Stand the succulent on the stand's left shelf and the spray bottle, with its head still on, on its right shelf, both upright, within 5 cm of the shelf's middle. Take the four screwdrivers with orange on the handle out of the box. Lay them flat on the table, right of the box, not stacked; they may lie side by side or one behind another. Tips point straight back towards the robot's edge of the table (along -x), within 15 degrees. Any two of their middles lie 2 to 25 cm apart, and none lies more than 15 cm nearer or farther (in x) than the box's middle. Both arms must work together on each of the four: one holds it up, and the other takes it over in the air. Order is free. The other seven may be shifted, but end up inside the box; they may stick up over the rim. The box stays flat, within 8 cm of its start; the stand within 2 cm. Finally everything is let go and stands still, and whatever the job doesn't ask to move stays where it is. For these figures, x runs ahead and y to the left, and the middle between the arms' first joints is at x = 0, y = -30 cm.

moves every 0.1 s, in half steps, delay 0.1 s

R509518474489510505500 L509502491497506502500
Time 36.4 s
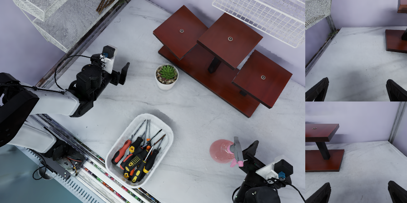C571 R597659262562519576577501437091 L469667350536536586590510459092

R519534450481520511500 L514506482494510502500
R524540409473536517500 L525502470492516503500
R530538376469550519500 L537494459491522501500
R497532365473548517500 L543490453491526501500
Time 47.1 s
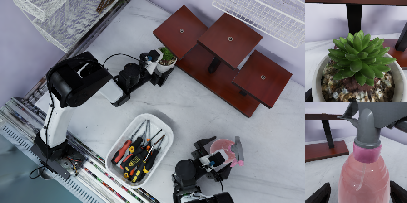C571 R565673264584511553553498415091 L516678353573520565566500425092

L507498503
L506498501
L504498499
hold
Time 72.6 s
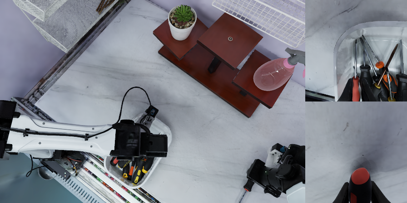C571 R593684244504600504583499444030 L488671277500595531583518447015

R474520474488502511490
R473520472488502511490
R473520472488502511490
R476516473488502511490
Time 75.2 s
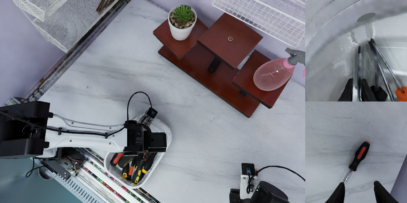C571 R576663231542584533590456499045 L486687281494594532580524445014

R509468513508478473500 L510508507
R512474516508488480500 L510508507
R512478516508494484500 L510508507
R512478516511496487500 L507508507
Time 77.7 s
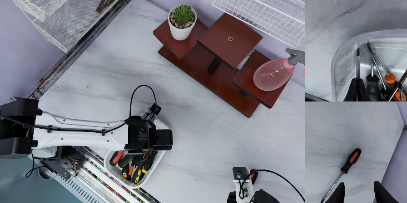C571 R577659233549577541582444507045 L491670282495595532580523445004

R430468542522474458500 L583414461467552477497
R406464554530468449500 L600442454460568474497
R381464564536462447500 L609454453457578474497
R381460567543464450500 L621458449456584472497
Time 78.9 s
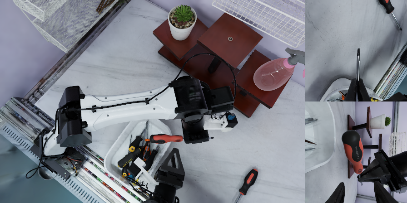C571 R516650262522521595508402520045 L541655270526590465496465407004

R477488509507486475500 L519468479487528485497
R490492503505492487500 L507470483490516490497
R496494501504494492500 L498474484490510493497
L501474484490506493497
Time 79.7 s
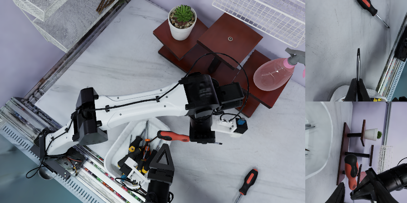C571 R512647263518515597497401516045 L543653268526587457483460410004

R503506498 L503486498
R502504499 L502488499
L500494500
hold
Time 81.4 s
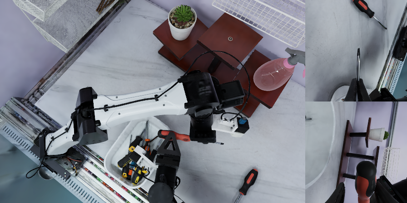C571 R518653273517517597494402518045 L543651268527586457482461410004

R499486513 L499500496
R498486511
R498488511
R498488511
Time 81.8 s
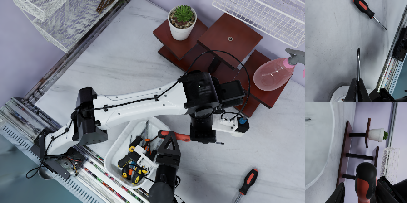C571 R518653273517516597494402518045 L543651268527586457483460410004

R500490510
R501494504
hold
hold
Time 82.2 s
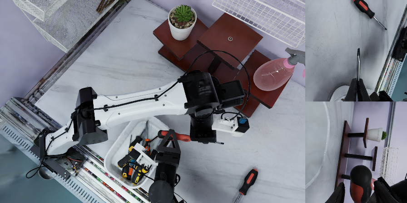C571 R518652275517515597495402516045 L543651268527586457483460410004

R500500500499500498460
R500500500499500498460
R500500500497500500472
R500500500497500500472
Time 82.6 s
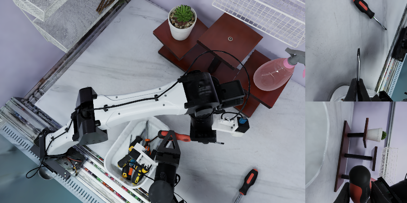C571 R518651275517515597495401516029 L543651268527586457483460410004

R500500500497500500472
hold
hold
hold
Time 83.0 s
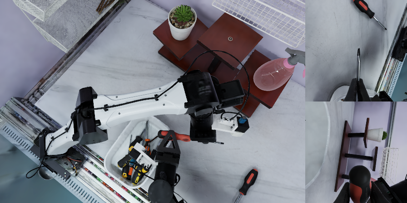C571 R518652275517516597494402517029 L543651268527586456483460410004

hold
hold
hold
hold
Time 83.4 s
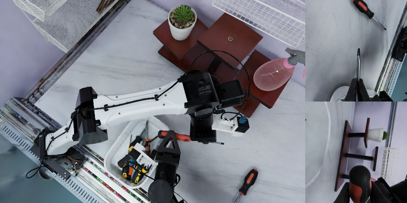C571 R518652275517517597494402518029 L544651268527586456482460410004

L500500500500500500532
L500500500500500500532
L500500500500500500521
R501492502
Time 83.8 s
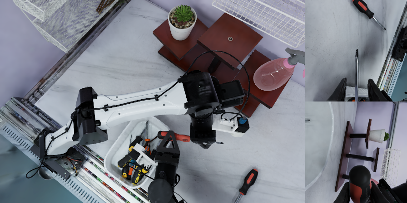C571 R517653274517518597493402520029 L544651268527586456482460410035

R501490502507502503490
R501490502507502503490
R501492502505502504490 L500476517498494484500
R502496499 L502450530498490470500
R531524475488516504490 L470442561515468477500
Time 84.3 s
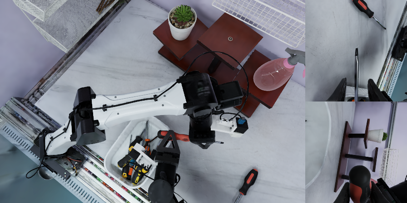C571 R517652275516516597494402518029 L541651268528585456483459410035

R561548452473530507490 L451440593534446489500
R600560412463550524490 L429460607545430505500
R628568383456564538490 L421478610550422516500
R644576371456576556490 L419496607548418523500
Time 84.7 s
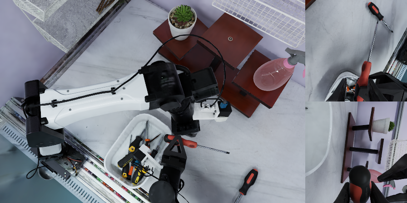C571 R527652268529527592510404525029 L528640278539590480507475403035

R650584369455582564490 L415500604547416525500
R626586391455584571490 L409512562534426527500
R595574416458584579490 L400524522521436527500
R568566440463582583490 L396544468507454527500
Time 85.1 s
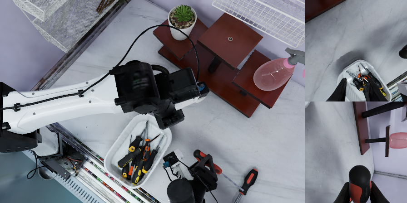C571 R548658255549553569553419525029 L514640287530595508542494409035

R558568447464582587490 L398556432498466526500
R555576446461582587490 L402564413493474525500
R550576445459582588490 L404566406492476523500
R543570447458580586490 L411566406491478521500
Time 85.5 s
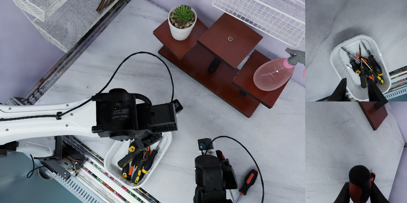C571 R562664253545579540587450500028 L497649272516598507551498414035

R536564447460578585490 L416564405489476520500
R536560450461576584490 L442580428492478513500
R535556453462576585490 L465594451495480506500
R527558459466566573490 L483584480498484504500
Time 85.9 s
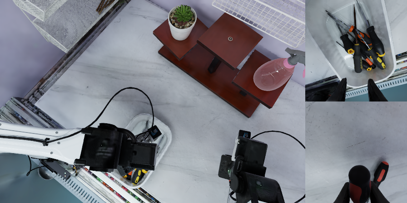C571 R575671252523596515592484465028 L483661258506600503556499417035

R517558466471556562490 L494564495502488503500
R494558467478534542490 L507532500502492499500
R483558473484518526490 L508518501
R473552472486508518490 L507512503
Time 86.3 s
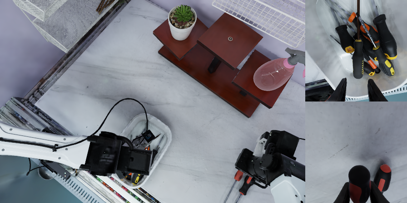C571 R583678252506600506583498445028 L482668257506600502560498420035

R472554468486504515490 L503510505
R471552462482504515490 L501510504
R470544458482502515490 L501510504503500505500
R472532461483502514490 L499510506503500505500
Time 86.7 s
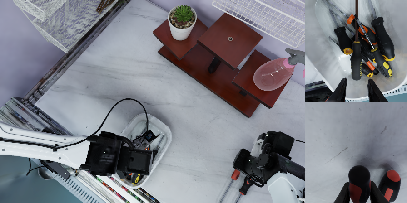C571 R582683252505600506583499444028 L482668257507600502560498420035

R472524461483502514490 L498510504503500505500
R472522461483502514490 L501506504
R472522461482502513490 L501504504
R472522461482502513490
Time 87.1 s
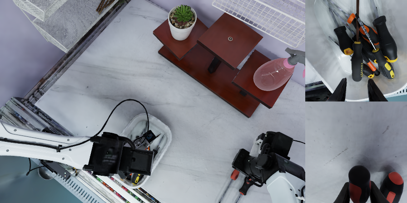C571 R582684252505600507583500444028 L482670257505600503560500420035

R471522459482502513490
R475518464484502512490
R479512471487502509490
R487504482492500506490
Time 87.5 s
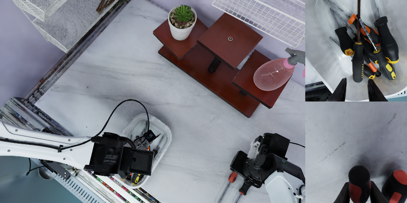C571 R580686249501600501582500443028 L482670257505600504561500420035

R493502490495500503490
R497500495
hold
hold
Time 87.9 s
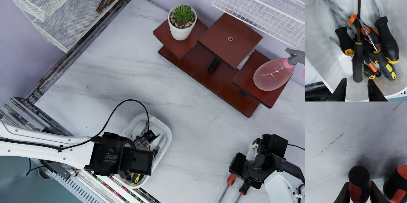C571 R579686247500600499582500443028 L482670257504600504561500420035

hold
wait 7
R501500502502500499515 L504512495500500497500
R501500502502500499515 L509526491499498496500
R503474500502500499514 L506540491
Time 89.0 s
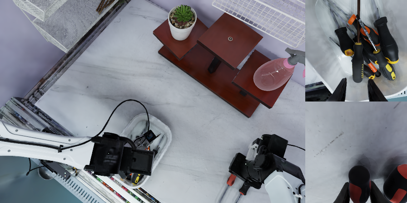C571 R579686247499600499582500443042 L483670257506600504560499420035

R506448498 L500552493
R507420493505484479500 L499550496
R507398490513466459500 L502544499
R493394483519446440500 L502538499
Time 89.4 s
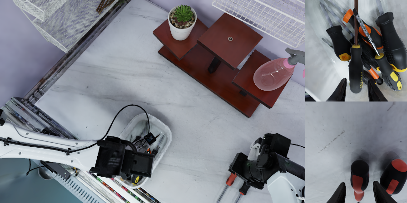C571 R580679247505600501584496447042 L483677256505600504561500420035

R478410479519434430500 L500536500500498500500
R471428476518428426500 L498528501
R475432481519428423500 L496522501
R480434489521432429500 L494516502
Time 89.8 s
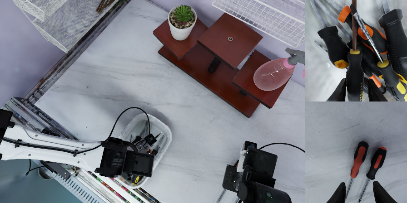C571 R571667241532593518594472479042 L483681256505600504561500420035

R484436494520438435500 L494512502
R492452499516454450500 L494508502
R494466502511466463500 L493508500
R502476506507480475500 L493508500
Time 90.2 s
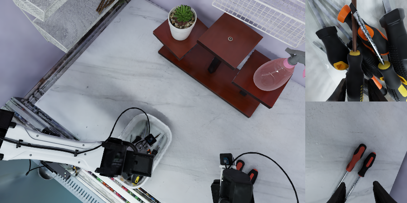C571 R566661239545582536587451503042 L483682256505600504561500420035

R506482508506490484500 L493506500
R509486509507496490500 L497502500
R506486508509498491500
R506488508510498493500
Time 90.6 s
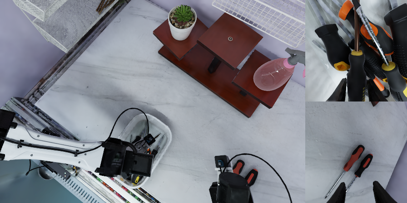C571 R566660239546580537585448508042 L482683256505600504561500421035

R506488508510500493500
R505488507508500494500
R503492508505500497500
R502496503
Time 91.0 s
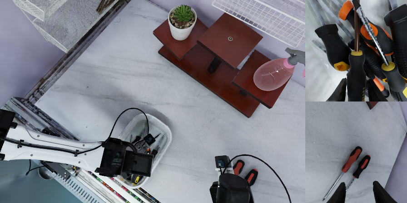C571 R567659240548578540583445506042 L482683256505600504561500421035

hold
hold
hold
hold
L498500501500500500465
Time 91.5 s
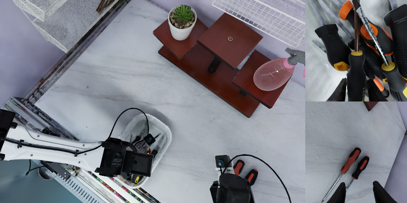C571 R567659240549577541583445506042 L482683256505600504561500421035

L498500501500500500465
L500500500500500500475
L500500500500502500475
L500500500500500500475
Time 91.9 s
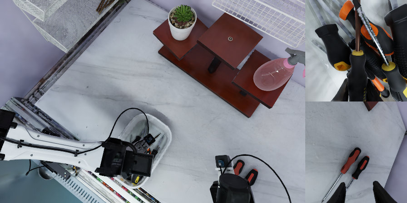C571 R567659240549577541583445506042 L482683256505600504561500421026

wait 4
L494490502500500503490
L488480501502500506490
L485462503501496504490
L487446506501492502490
L486450515500466497490
L484464519499444496490
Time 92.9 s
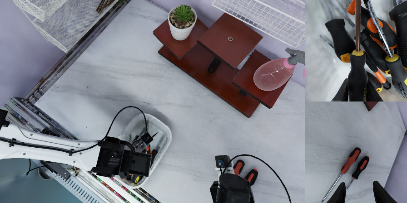C571 R567659240549577541583445506042 L480678257503600504564501423026

L482490520499438496490
L483510522500442497490
L486528515500460497490
L498534511500474497490
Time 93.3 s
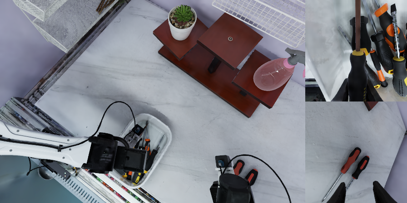C571 R567659240549577540583445506042 L476678259502600504582501442026

L507532507501486494490
L512530506501492494490
L507526507502494499490
L505522507
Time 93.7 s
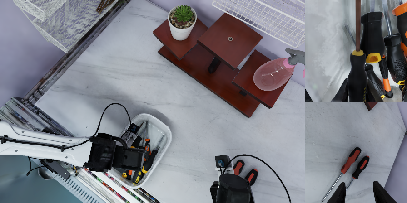C571 R567659240549577540583445506042 L475683259503600504584500446026

L506514505
L506510505
L506506505
L506506505
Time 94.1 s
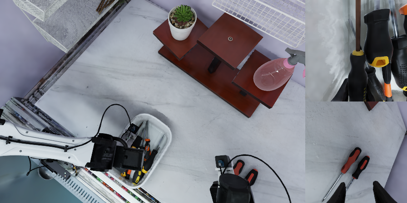C571 R567659240548578540583445506042 L475684259503600505585500447026

L506504505
L506504505
L505504504
L505502504
L506500501
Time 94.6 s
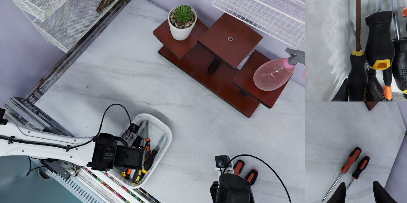C571 R567659240548578540583445506042 L475684260503600505585500448026

L504500502
hold
L503500500501500502514
L503500500501500502507
L503500500501500502506
L494502502
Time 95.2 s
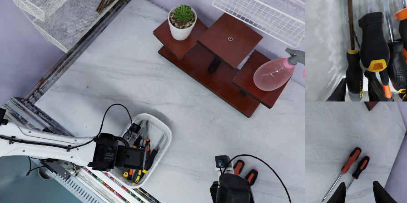C571 R567659240548578540583445506042 L477684260504600505585499448033

L494502502
L493502500
L491502501
L481482501500500507500
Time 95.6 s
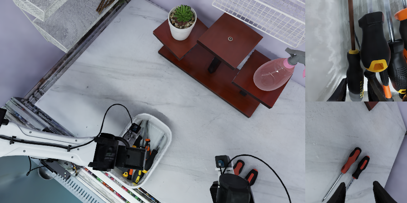C571 R567659240548578540583445506042 L477684260504600505585499448033

L468462500501500512500
L481428484498496511500
L499400467495490506500
L529418438487474502500
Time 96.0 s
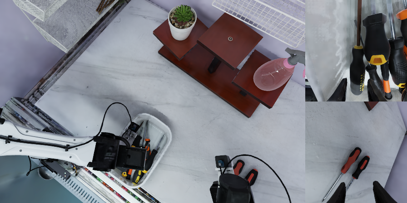C571 R567659240548578540583445506042 L477677259501600506586502450033

L543452416479460505500
L530486425481460511500
L516500442485466513500
L499494464489478508500
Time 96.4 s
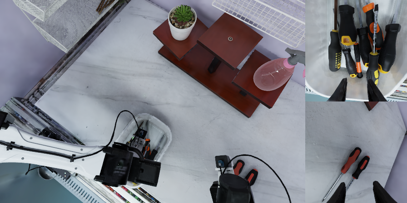C571 R567659240548578540583445506042 L485673250500600500593500464033

L493488476491488504500
L490488483492494503500
L490488483494498502500
L491488484494500502500
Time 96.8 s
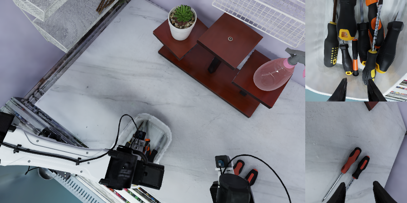C571 R567659240548578540583445506042 L486673249499600499595500470033

L491488484494502502500
L494488487
L496490491
L497492495
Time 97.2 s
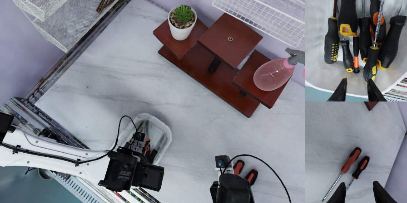C571 R567659240548578540583445506042 L485672247498600497595501470033

L499494498
L500494500
hold
hold
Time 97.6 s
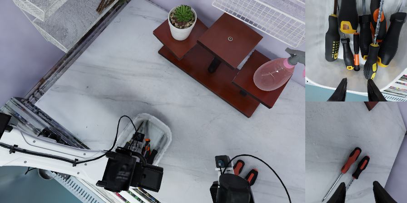C571 R567659240548578540583445506042 L485671247498600496595501470033

hold
hold
L511512505497498490473
L520522508495498479474
L515540514494496477489
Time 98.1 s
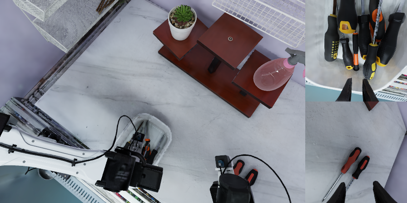C571 R567659240548578540583445506042 L485672246502600495595497470004

L512552516494496477500
L511554512497498485500
L512550506497500490500
L516542501498502494500
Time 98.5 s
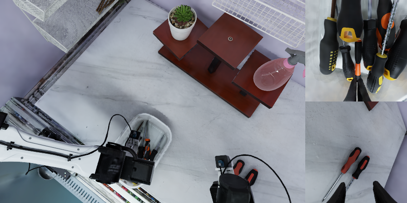C571 R567659240548578540583445506042 L484679248508599494596491472004

L511542502
L503540505
L496536505501502504500
L496528505
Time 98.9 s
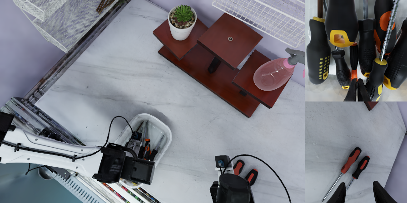C571 R567659240548578540583445506042 L485682248510599493595489472004

L496524505
L496520505
L496520505
L496520505
L496520505
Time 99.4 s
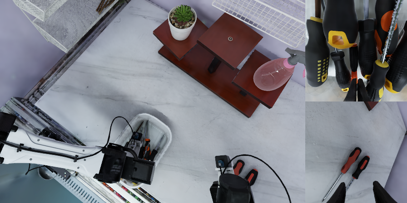C571 R567659240548578540583445506042 L485683248509599493595489471004

L495518506
L496510505
L500504503
hold
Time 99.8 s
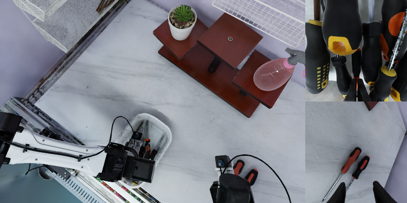C571 R567659240548578540583445506042 L485685249508599493595490471004

hold
hold
L499502498500498500511
L499500498500498500511
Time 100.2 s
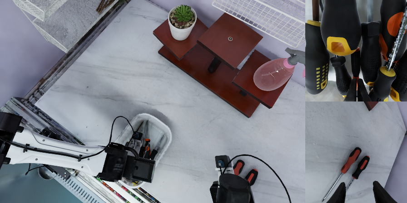C571 R567659240548578540583445506042 L485685249509599493595490471008

L497502500500498500507
L497502500
L502506499
L503510498
